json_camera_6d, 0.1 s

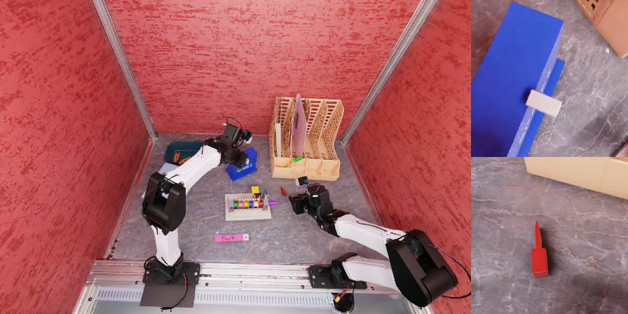R 266 180 897, -25 -14 96, 96 -18 22, 35. L 25 9 884, 38 15 91, 78 47 -40, 9. Camera 872, 2 -63 -77
{"right": {"position": [0.266, 0.180, 0.897], "rotation": [-0.141, -0.974, -0.180, 0.959, -0.179, 0.220], "gripper": 0.035}, "left": {"position": [0.025, 0.009, 0.884], "rotation": [0.495, -0.867, -0.059, 0.782, 0.474, -0.404], "gripper": 0.009}}

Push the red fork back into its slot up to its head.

{"right": {"position": [0.260, 0.185, 0.898], "rotation": [-0.218, -0.959, -0.183, 0.931, -0.260, 0.256], "gripper": 0.035}, "left": {"position": [0.017, 0.004, 0.870], "rotation": [0.483, -0.865, -0.138, 0.771, 0.494, -0.402], "gripper": 0.009}}
